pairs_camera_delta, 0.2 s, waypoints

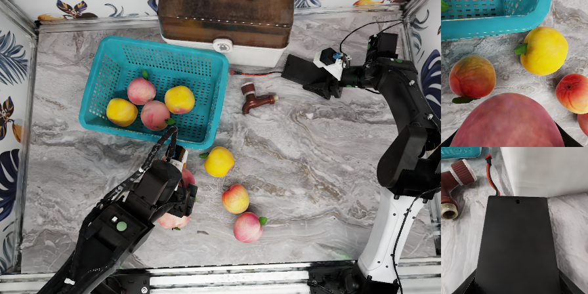R 261 -204 819, -78 -15 60, 31 -94 17, 67. L -96 91 681, 27 -16 95, 93 28 -22, 71. Camera 787, -2 -18 -98

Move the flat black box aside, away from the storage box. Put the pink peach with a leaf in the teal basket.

R: position x=+3 y=+9 z=-49 rotation rx=-1.4 ry=+0.6 rz=-0.1 grip=-41 | L: position x=-26 y=-18 z=-29 rotation rx=-1.0 ry=-0.6 rz=+1.9 grip=-41
